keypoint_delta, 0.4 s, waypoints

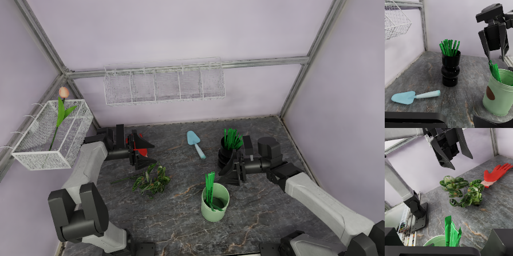R 97 648 312, -97 24 5, 15 41 90, 40. L -173 636 413, 95 18 26, 27 -2 -96, 74. Camera 858, -1 75 66, 100 2 0

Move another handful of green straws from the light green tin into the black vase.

R496504501498502498502506506 L500500500499500504501499496
